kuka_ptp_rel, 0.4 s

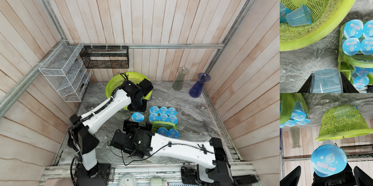R joints 80 105 94 -60 60 -104, 215 53 241, 88 0 -48, 6 99 12, 90. L joints -42 107 111 -81 -5 -39, 302 55 212, 22 -8 -97, -6 -100 7, 42. Camera -51 28 799, 63 4 -77, 6 -100 0

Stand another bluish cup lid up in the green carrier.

R: PTP_REL {A1 -1.67, A2 -0.17, A3 -1.34, A4 3.71, A5 -0.64, A6 -3.01}
R: GRIP(89.8)
L: GRIP(0.0)
